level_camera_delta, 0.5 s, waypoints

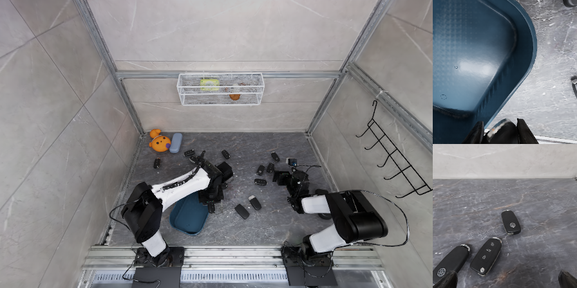R 352 788 496, 1 36 93, 100 -1 -1, 91. L -25 775 317, -3 100 -2, 99 3 16, 28. Camera 887, 0 76 65, 100 0 0

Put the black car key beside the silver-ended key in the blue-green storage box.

R500500500 L389573461500564497475
